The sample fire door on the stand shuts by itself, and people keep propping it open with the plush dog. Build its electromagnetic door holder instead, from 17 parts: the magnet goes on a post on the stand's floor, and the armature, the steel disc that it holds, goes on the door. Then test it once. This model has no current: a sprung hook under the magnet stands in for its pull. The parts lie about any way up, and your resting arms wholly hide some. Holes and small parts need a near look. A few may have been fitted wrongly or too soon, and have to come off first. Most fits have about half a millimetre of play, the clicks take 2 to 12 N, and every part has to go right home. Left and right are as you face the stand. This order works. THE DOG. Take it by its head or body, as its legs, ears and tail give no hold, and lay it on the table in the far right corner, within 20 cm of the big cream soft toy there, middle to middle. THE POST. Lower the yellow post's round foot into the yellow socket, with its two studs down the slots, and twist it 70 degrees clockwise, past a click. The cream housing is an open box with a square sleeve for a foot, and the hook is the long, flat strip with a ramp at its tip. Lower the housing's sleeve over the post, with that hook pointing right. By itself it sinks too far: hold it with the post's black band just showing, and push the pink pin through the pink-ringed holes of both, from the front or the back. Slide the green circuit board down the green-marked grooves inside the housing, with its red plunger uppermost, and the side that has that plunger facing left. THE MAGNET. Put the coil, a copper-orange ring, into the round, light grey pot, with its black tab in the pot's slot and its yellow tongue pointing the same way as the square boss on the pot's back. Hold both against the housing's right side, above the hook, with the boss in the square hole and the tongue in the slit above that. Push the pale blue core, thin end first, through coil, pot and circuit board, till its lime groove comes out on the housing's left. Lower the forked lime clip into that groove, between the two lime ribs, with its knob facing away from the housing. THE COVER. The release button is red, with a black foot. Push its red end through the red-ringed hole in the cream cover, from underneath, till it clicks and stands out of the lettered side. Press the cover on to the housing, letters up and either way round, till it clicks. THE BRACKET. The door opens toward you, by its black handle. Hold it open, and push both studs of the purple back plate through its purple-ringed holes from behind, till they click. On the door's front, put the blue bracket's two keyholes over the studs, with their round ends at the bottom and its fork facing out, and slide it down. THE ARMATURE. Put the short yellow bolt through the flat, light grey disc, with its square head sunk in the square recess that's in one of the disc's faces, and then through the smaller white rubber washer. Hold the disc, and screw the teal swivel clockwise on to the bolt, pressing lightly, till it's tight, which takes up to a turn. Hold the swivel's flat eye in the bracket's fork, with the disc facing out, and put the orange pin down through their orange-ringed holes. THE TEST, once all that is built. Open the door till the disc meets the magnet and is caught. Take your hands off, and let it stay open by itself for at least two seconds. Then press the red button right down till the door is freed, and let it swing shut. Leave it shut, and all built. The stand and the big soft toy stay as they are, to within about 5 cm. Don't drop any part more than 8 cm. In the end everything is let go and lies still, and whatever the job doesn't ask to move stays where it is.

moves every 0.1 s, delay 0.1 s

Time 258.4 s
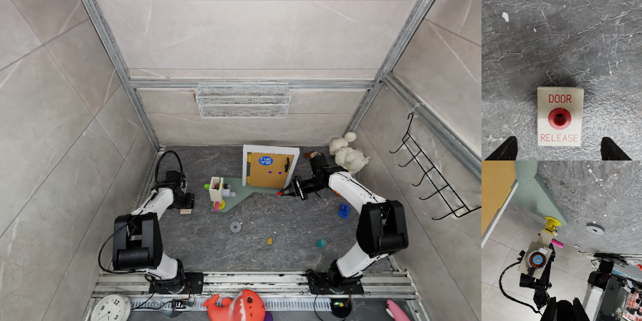C550 R545683361417556504524542412015 L433712361500596528600499502069

R494481512512504503490
R490485508509502503490
R490484506509501503490
R489484505509500503490
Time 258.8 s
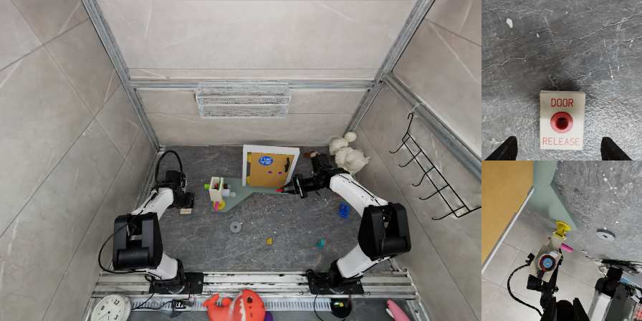C550 R544683364417555510520545413015 L432712362499596529600500502069

R490485504508500503490
R490486503507500503490
R490486503507499503490
R492486503507499503490
